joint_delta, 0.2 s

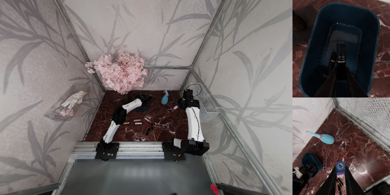R joints -9 72 84 -68 2 38, 296 -358 280, 53 -13 -84, -65 -70 -31, 20. L joints -43 136 118 -53 -26 -54, 440 -3 74, 50 13 -85, 27 -96 1, 19. Camera -131 -36 899, 64 -2 -77, -1 -100 2

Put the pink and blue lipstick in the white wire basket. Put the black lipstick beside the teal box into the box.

R483444538514559353487 L519526526589500606493
